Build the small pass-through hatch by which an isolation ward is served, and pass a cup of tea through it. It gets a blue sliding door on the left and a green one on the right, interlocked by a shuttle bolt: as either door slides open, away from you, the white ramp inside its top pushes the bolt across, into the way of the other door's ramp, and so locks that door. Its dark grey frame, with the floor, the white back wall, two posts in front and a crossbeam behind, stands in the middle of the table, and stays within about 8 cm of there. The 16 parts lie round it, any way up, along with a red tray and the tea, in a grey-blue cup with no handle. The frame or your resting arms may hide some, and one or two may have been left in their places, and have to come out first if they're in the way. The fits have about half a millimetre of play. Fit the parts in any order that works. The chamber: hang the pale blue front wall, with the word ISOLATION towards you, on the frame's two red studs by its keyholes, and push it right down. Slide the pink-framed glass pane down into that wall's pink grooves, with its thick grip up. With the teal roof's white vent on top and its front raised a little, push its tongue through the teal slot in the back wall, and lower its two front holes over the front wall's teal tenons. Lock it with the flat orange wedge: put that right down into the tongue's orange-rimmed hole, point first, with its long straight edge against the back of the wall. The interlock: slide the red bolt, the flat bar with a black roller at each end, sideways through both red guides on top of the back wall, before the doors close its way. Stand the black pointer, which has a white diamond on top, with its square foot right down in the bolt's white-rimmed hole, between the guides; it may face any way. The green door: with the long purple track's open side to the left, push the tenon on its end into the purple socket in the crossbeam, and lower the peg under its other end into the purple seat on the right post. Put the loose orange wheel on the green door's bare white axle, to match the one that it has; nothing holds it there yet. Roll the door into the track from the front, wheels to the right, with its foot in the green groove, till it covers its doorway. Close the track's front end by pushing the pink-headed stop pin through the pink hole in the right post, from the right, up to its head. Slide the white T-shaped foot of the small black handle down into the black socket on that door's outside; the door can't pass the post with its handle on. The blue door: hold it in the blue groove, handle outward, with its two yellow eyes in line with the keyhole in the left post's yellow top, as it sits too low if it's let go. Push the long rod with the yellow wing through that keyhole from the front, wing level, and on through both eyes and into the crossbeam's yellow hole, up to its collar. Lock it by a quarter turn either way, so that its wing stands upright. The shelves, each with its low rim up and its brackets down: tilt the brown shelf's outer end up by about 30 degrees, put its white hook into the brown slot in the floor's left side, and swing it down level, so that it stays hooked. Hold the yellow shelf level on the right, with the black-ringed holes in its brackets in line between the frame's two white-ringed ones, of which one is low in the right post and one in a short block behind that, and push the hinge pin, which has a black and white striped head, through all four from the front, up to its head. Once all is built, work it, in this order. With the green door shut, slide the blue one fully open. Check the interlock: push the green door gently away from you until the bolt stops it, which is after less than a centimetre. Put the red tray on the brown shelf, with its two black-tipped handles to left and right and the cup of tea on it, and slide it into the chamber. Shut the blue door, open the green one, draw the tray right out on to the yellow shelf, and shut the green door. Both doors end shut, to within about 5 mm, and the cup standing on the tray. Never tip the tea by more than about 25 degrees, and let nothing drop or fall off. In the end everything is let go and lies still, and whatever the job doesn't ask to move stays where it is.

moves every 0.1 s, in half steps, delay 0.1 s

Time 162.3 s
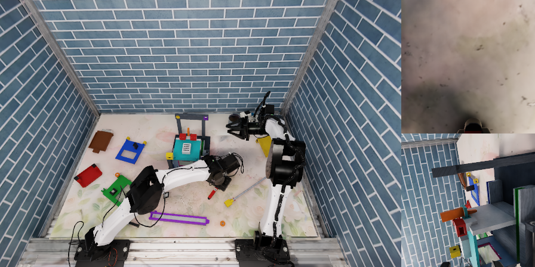C551 R531678401405527516525596484033 L520719350518595524580500440013

hold
L499494498
L499488498
L499482498
L497476499
L497470499
L503464501
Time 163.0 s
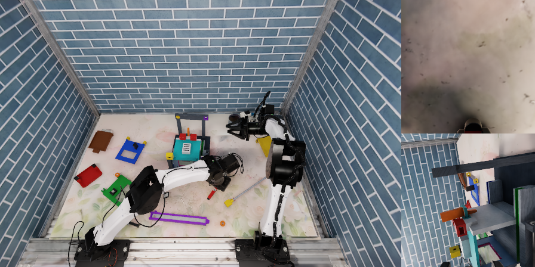C551 R531677401405527516525596484033 L520719350517596524580501440013

L503458501
L506452504
R490498498506498495506 L509450505
R480494494512494492506 L509450505
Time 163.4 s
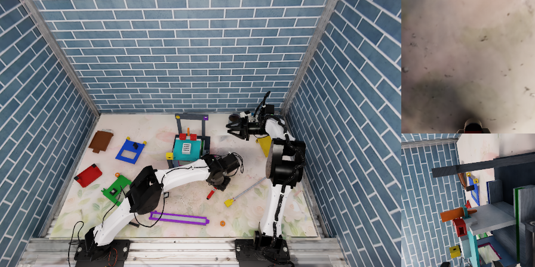C551 R531678401405528516525596484036 L519717350515596523580502440013

R467482491522490486500 L508450503
R454472490532486479500 L508450503
R450464486539482474500 L508448503
R450458486543482469500 L511444504504500494490
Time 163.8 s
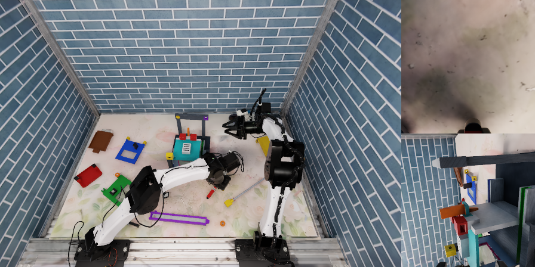C551 R524674399407533513533594497039 L519715350515596523580502440014

R454454486545482469500 L509446505504498494490
R457448487548482470500 L506446504504498494490
R458444486548482470500 L505452498502498495490
R461446482548482470500 L505454491502498495490
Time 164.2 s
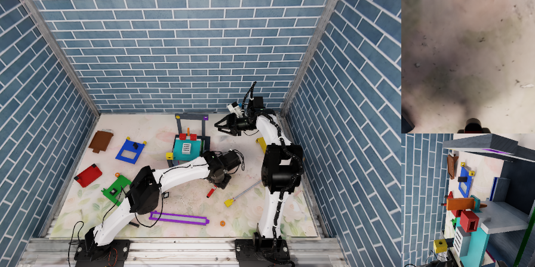C551 R516666395411543512545587520039 L519713349514596523580502440014

R462448480549482471500 L506452489501498493490
R464450479549482471500 L506452484501498493490
R466452478549480471500 L506450480501498493490
R468452477549480471500 L503450477501498493490
